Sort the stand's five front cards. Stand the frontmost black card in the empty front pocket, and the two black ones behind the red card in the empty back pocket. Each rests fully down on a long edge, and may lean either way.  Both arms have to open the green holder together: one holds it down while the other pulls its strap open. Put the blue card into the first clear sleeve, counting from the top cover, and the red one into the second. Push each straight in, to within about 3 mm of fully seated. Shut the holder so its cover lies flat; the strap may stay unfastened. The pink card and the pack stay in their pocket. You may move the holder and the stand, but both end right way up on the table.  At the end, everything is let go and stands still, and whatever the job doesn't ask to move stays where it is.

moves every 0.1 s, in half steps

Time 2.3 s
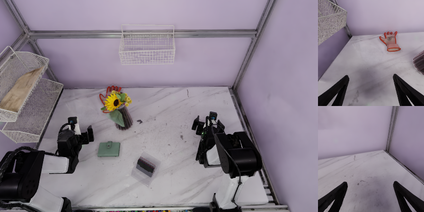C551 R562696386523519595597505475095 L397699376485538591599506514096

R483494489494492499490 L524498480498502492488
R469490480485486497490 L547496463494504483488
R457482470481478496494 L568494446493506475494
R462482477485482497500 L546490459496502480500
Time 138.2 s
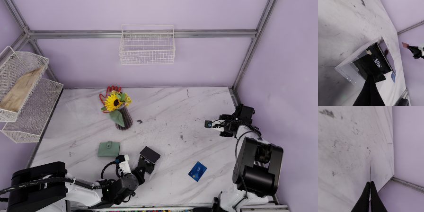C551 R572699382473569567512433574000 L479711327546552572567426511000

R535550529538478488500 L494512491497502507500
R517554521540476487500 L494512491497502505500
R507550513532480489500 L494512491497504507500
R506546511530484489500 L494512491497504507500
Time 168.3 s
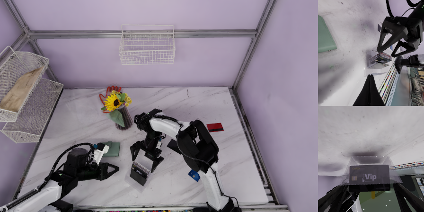C551 R478705326467579448583497444095 L451704324578555530563428470000

R501500504508500500500
R501500504508500500500
R503500503508498498500
R503498503508498498500
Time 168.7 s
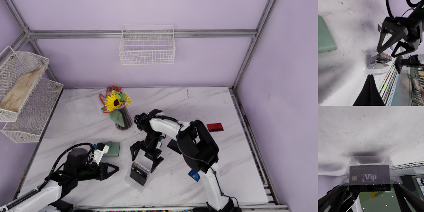C551 R478705326466578448582498443095 L451704324578555530563428470000

R503498503508498498500
R503498503508498498500
R503498503506500499500
R503498503
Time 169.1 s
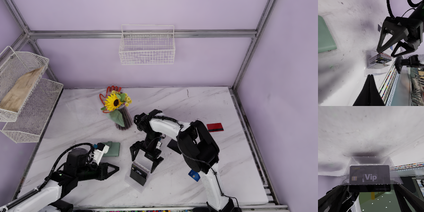C551 R478705326467580449583499444095 L451704324578555530563428470000

R503496503
R503496503
R502494502
R500494502
R500494502
R500480498
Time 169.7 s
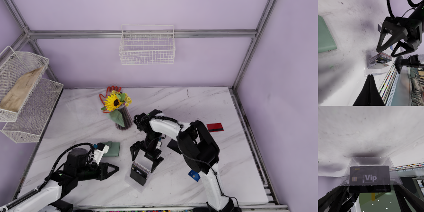C551 R478706326467580450582499443095 L451704324578555530563428470000

R497464495
R494450491
R491440488
R487452486507500496483
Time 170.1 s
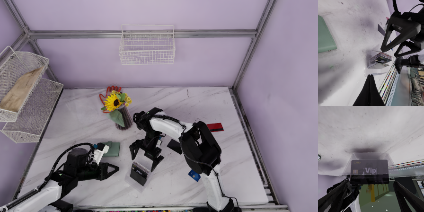C551 R478701326468582452583499444091 L451704324578555530563428470000

R489468486516500490483
R489484486523500485472
R490492490527500482481
R491498496529502482472
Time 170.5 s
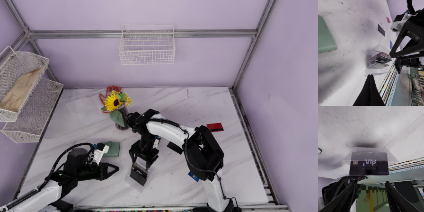C551 R476698323475589461584500446056 L451704324578555530563428470000

R492504500528504480481
R492504502530504479472
R492504502530504479482
R498504509524506487491
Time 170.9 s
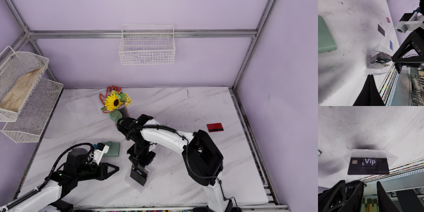C551 R475699321486595473585498447025 L451704324578555530563428470000

R502502518515506495500
R505502522508506498500
R505504522
R507506521
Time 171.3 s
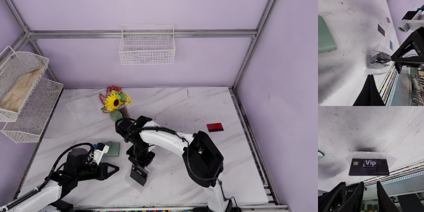C551 R476699322488597478584498446025 L451704324578555530563428470000

R507508521
R503508516
R500506510
R499506506
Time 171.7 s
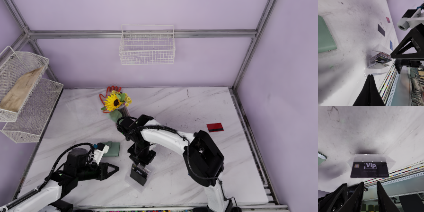C551 R477699324487597479583499445025 L451704324578555530563428470000

R499506506
R499506506
R499506504
R498506502
R500506500
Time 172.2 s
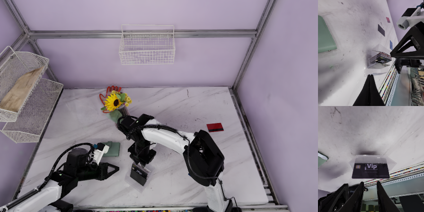C551 R477699325487597479583500445025 L451704324578555530563428470000

R500506498
R500506498
R500506498
R500506498
R500504498
hold
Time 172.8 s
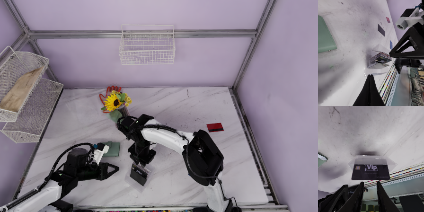C551 R477700325487597479584499445025 L451704324578555530563428470000

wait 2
R500506500
R500512500
R500512500
R500510500
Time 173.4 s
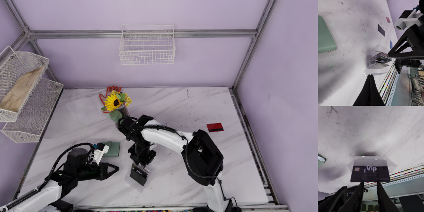C551 R477701325487597479584499445025 L451704324578555530563428470000

R500506502
R500506502
R500508502
R500506502
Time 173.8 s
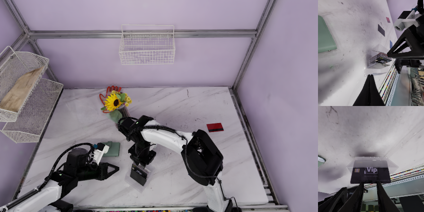C551 R477702325487597479583499445025 L451704324578555530563428470000

R500504502
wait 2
R503502503
R506502507
R508502509
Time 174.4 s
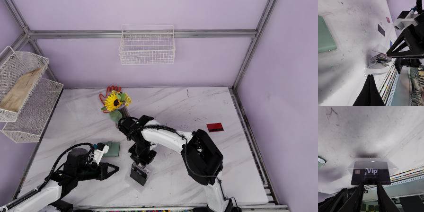C551 R477702326487597479583499445025 L451704324578555530563428470000

R508500510
R508498509
R508496509
R506494509
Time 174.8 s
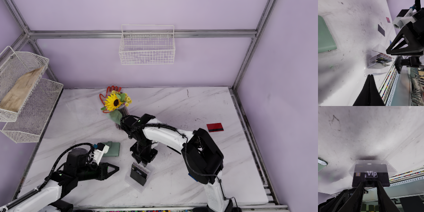C551 R478703328487597479583499445025 L451704324578555530563428470000

R506494509
R506492509
R506490509
R506488509
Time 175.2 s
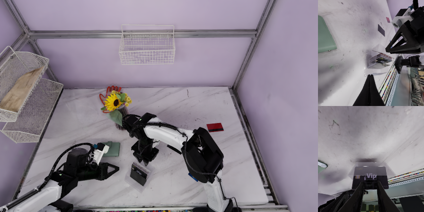C551 R480703329487597478583499445025 L451704324578555530563428470000

R504486511
R504486511
R503488514
R500488510
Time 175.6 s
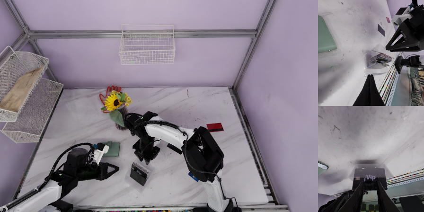C551 R481703330487597478583498445025 L451704324578555530563428470000

R499486506
R497486503
R497486503
R497486503
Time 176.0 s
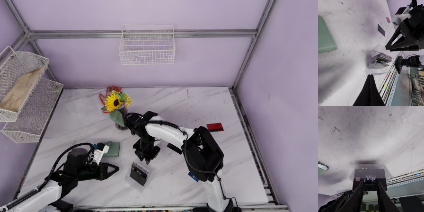C551 R481703331488597478583498445025 L451704324578555530563428470000

R497486503
R497488503
R498492500
R500496498
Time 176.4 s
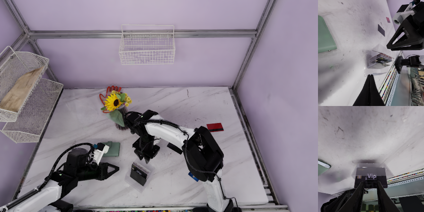C551 R481702331487597478583499445025 L451704324578555530563428470000

hold
hold
hold
R494490491513500493500
R488484482526500486500
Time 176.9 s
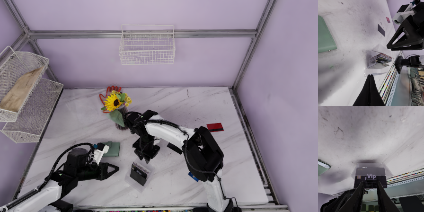C551 R481702331489597480583498445025 L451704324578555530563428470000

R479484470524500487500
R473482461519502494500
R474480465512506499500
R477482468511508502500
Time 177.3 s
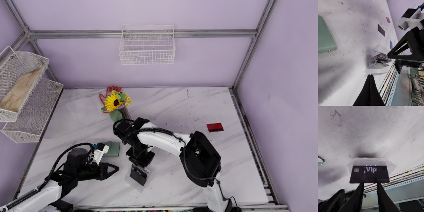C551 R476702324494599485585497447025 L451704324578555530563428470000

R486488485509506502500
R496494499509506502500
R505496513507506503500
R510500516507504503500
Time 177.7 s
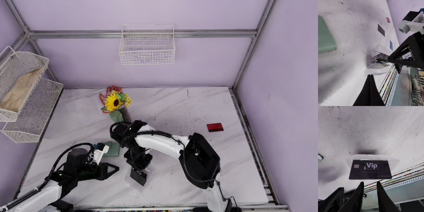C551 R475702322494599486584497447025 L451704324578555530563428470000

R512504516507504503500
R514506517506504501500
R512504516507502503500
R510504518507502503500
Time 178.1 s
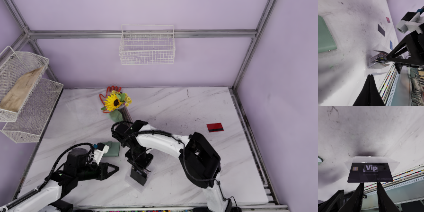C551 R476703323494599485584497446025 L451704324578555530563428470000

R512504520507502503500
R512504520506502501500
R513504522506500501500
R513502522508500500500
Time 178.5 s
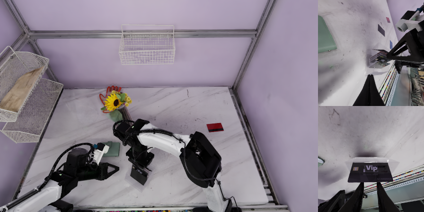C551 R476702324493599485584498445025 L451704324578555530563428470000

R515500523508500500500
R515500523508500500500
R516500525508500498500
R516498525508500498500
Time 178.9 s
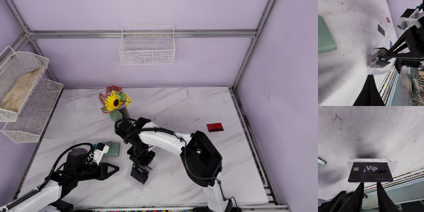C551 R477702326493599485584498445025 L451704324578555530563428470000

R515498523508500498500
R515496523508500498500
R515496523508500498500
R515496521
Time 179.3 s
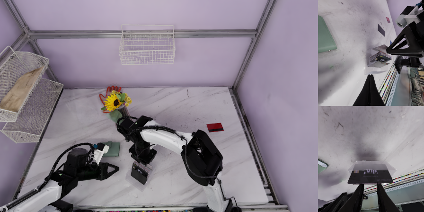C551 R479702328493599486584498445025 L451704324578555530563428470000

R512496518
R510496516
R509496512
R506496511
